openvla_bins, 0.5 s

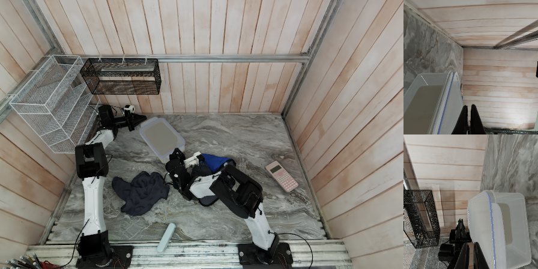R -114 76 926, -16 -64 75, 4 76 65, 4. L -308 -89 1067, 95 -22 24, 4 -66 -75, 5. Camera 890, 0 -63 -78

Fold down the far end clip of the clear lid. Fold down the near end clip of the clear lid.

111 133 128 134 148 155 10 128 128 128 128 128 128 11
